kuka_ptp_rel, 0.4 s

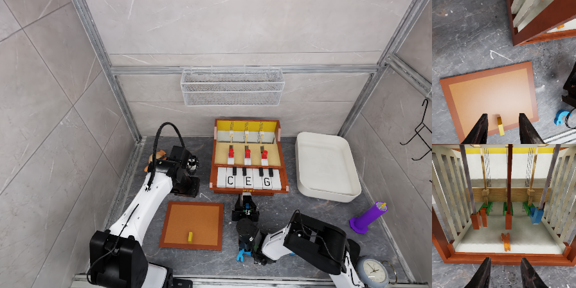R joints 64 125 49 68 62 7, 327 29 91, 100 3 -6, 3 -100 0, 35. L joints -9 81 71 -62 9 -2, 297 232 169, 27 -21 -94, -16 -97 17, 35. Camera -102 92 877, 67 7 -73, 8 -100 -2

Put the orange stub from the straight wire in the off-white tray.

R: PTP_REL {A1 0.06, A2 5.44, A3 10.94, A4 -4.65, A5 0.07, A6 -0.73}
R: GRIP(34.4)
L: PTP_REL {A1 2.04, A2 0.93, A3 2.22, A4 5.38, A5 3.90, A6 2.77}
L: GRIP(36.2)
